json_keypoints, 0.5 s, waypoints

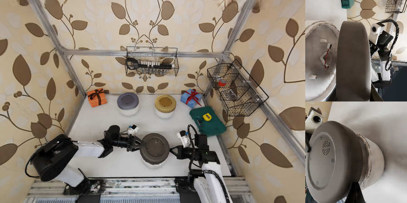R 153 -185 130, 35 75 -56, 28 -65 -70, 0. L 175 -22 155, -12 -98 -16, -2 -16 99, 35. Camera -117 -52 863, 66 -3 -75, -3 -100 2
{"right": {"points": [111.4, -275.4, 197.2, 150.6, -178.7, 137.1, 156.2, -191.8, 123.0]}, "left": {"points": [189.2, 95.9, 173.7, 174.7, -26.1, 182.0, 175.6, -17.4, 127.6]}}

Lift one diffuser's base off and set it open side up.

{"right": {"points": [108.3, -303.6, 245.2, 148.4, -207.8, 184.2, 153.9, -221.1, 170.3]}, "left": {"points": [190.2, 104.6, 226.6, 176.4, -16.2, 223.8, 183.4, -9.4, 184.6]}}
